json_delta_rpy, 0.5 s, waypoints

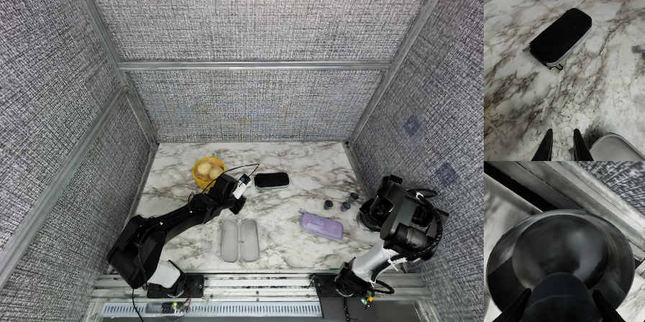R 242 -493 47, 0 -15 -99, -86 -51 8, 58. L 309 62 125, 50 -50 -71, -71 -70 0, 20. Camera -125 60 905, 63 0 -77, 0 -100 -1

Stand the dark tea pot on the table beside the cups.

{"right": {"position": {"x": 42.9, "y": 23.9, "z": 65.2}, "rotation": {"roll": 0.2, "pitch": 0.6, "yaw": 0.6}, "grip": 0.57}, "left": {"position": {"x": -0.3, "y": -0.5, "z": 0.1}, "rotation": {"roll": -0.1, "pitch": -0.1, "yaw": 0.2}}}
